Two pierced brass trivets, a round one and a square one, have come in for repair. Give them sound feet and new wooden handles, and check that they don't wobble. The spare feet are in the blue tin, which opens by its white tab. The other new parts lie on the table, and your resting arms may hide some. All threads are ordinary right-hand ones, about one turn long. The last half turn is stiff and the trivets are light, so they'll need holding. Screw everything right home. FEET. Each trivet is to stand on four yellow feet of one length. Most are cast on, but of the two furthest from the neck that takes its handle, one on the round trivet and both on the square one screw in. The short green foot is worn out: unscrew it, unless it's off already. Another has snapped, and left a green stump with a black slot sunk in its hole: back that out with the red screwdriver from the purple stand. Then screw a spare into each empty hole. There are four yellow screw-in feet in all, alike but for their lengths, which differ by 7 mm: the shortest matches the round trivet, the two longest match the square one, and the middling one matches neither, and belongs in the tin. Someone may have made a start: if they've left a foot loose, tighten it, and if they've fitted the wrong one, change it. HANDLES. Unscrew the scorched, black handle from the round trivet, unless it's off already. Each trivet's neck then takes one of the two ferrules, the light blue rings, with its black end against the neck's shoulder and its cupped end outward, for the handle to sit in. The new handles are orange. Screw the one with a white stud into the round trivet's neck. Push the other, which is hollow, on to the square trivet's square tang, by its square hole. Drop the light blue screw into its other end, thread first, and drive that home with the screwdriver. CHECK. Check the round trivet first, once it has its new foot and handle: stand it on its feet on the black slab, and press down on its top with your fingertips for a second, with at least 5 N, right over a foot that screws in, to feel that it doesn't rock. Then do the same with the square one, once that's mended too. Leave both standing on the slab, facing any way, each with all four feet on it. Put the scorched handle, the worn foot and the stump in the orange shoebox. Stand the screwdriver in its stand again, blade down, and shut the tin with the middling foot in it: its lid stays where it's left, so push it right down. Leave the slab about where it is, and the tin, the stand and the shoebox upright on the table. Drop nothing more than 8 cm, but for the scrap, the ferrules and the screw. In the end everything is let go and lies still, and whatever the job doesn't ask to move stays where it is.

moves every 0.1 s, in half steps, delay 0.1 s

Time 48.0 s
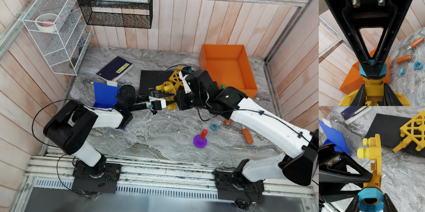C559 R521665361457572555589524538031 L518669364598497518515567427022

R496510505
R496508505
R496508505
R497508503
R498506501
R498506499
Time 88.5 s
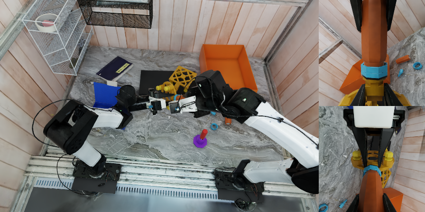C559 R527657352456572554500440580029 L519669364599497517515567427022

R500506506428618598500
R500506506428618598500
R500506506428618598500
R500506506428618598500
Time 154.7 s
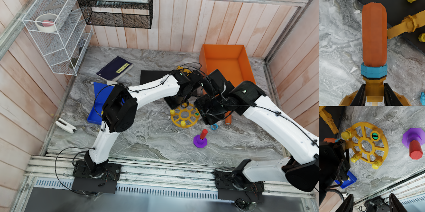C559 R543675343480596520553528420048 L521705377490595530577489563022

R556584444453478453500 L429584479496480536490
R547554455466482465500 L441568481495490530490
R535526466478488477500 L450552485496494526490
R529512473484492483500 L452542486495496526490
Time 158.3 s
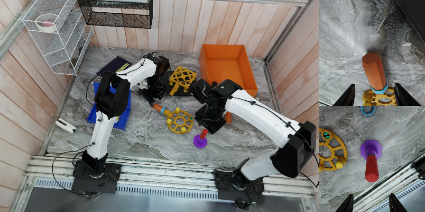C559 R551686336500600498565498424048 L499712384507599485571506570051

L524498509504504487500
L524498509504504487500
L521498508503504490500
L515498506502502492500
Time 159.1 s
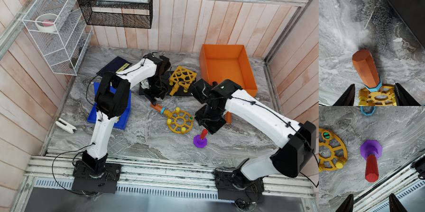C559 R551686336500600498565498424048 L502712385512598486573500569051

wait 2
L499504496501492502500
L498510491501484502500
L498514485499476502500
L498510485502470501500
L500500492505468497500
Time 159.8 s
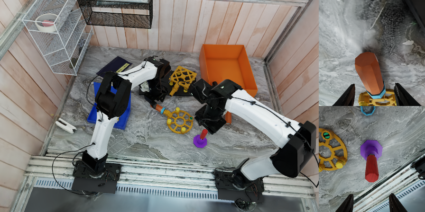C559 R551686336500600498565498424048 L502717382510598484568505573051

L504490495509466497500
R502508501500504500500 L508488502510474495500
R505516504499508502500 L510492507510482495500
R509532505499516502500 L507500510510488495500
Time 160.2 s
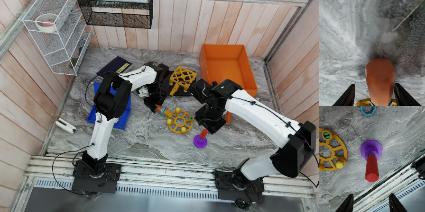C559 R551687337500600498564499423048 L502720381511598486560505580051

R513542506499522504500 L503506509507490496500
R507532504501520504500 L502502507507492496500
R502526507502514507500 L504492507506494495500
R496522505504510507500 L502488507505494497500
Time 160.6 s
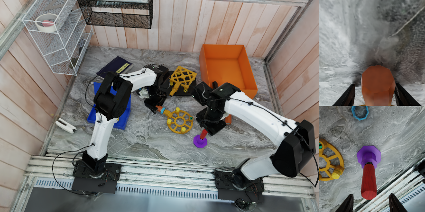C559 R553693337501600497557497418048 L502723381513598487558503581051

R499522502502508507500 L501486504505494497500
R498520499503506505500 L501486504504496499500
R498516501503504505500 L499486502
R498514499503504505500 L499484502
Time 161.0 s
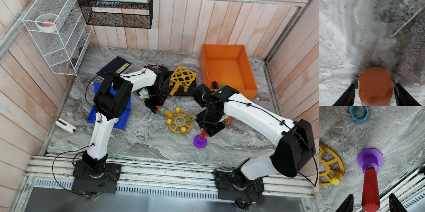C559 R553697338500600498555498417048 L502723381513598488558502582051

R498510499 L499484502
R499508498 L499486502
R499504498 L499490502502498499460
R499502496 L498498499500500500460
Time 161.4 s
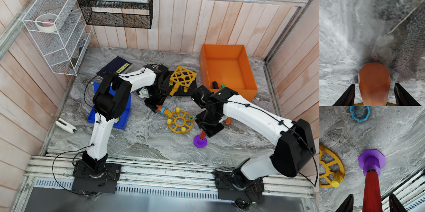C559 R553698338499600498555499417048 L503721382514598490557500582033

R499500496 L498502499499500502467
R501500496 L498502499500500500470
R502500494 L498502499500500500470
R502500494 L498502499500500500470
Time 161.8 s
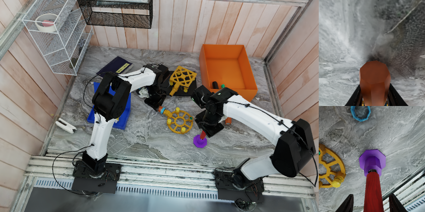C559 R553699338499600499555499416048 L502721382514598490556500583030

R502498494
R499496498
R498496499499500502460 L498500499
R500500500499500502460 L498496499
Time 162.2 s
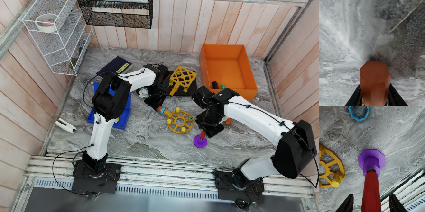C559 R553699338498600498554500416028 L502721382514598490556500583030

R500500500500500500473
R500500500500500500480
R500500500500498500480
R500500500500498500480
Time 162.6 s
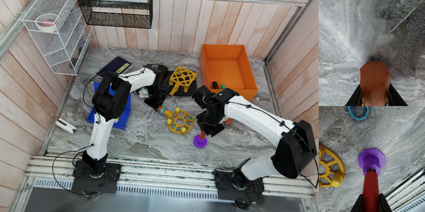C559 R553698338498600498554500416021 L502721381514599490556501583030

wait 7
R500476500
R500454500
R502430501
R502418499
R506418495
R506420493
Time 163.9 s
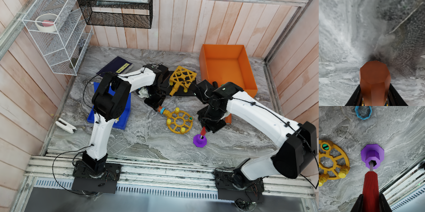C559 R552688339497600499554501416021 L502721381514599490556501583030

R502446509497508497490
R500472521495514494490
R487496559492530491490
R474506595492544491490
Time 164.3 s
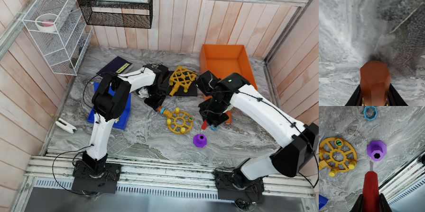C559 R551681342496600500551502414021 L502721381514599490556501583030

R463508620496552493490
R463510625497556495490
R474516595500548494490
R487520567498538493490
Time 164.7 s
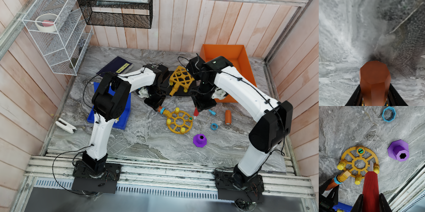C559 R544683362497600499529500404021 L502721381514599490556501583030

R498526529498524493490
R503528518497516495490
R505532510499510496490
R506540508499508496490
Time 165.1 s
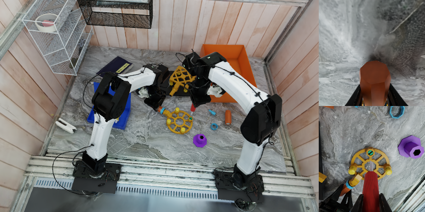C559 R543686365497600498521499402021 L502721381514599490556501583030

R504532507499506496490
R502518509501506496490
R501508511503504497490
R504508507501504496490
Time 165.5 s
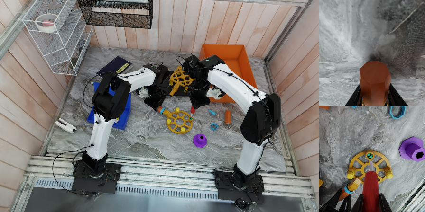C559 R543689365498600498520499402021 L502721381514599490556501583030

R505508506499504496490
R505508506499504496490
R505508504499504496490
R505508504
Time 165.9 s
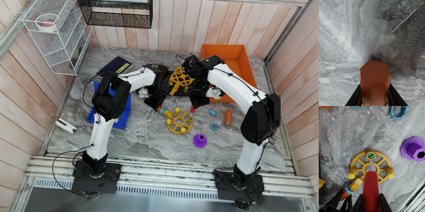C559 R543689366498600499520499402021 L502721381514599490556501583030

R503506503
R501506502
hold
hold
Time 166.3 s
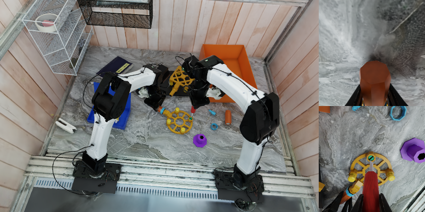C559 R544690366500600498518498402021 L502721381514599490556501583030

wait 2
R500500500502460501490
R500504500502420501490
R501506498504384501490
R501508496504366501490
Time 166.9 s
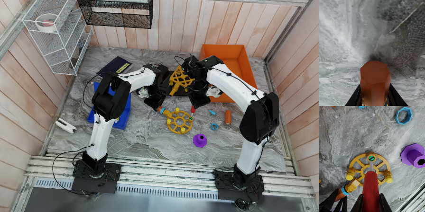C559 R544691366500600498543498410021 L502721381514599490556501583030

R501506498504358501490
R500500500506354502490
R499498502505350504490
R500498500503350503490
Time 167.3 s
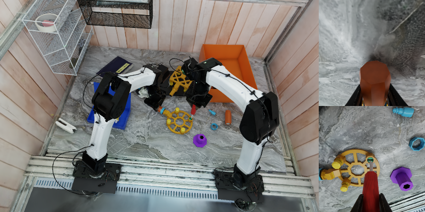C559 R544693366501600497589498455021 L502721381514599490556501583030

R498494501503390503490
R498492501503430503490
R498492501503462503490
R496492501503478503490
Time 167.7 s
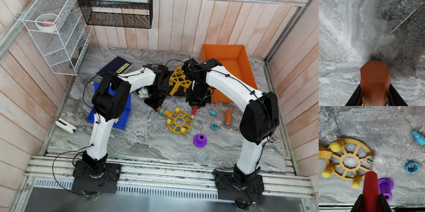C559 R544693366501600497600499496021 L502721381514599490556501583030

R496492501503486503490
R496492501503490503490
R496492499503494503490
R496492499
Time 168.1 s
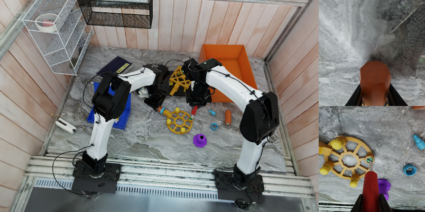C559 R544693366501600498600499502021 L502721381514599490556501583030

R496492499
R499492498
R499494498
R501496498
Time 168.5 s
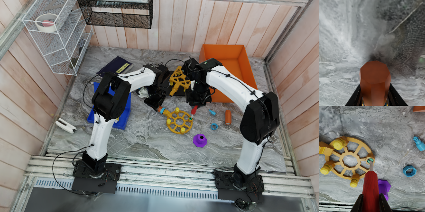C559 R544693366500600499600500503021 L502721381514599490556501583030

hold
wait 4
R494504498
R490508497
R492508498
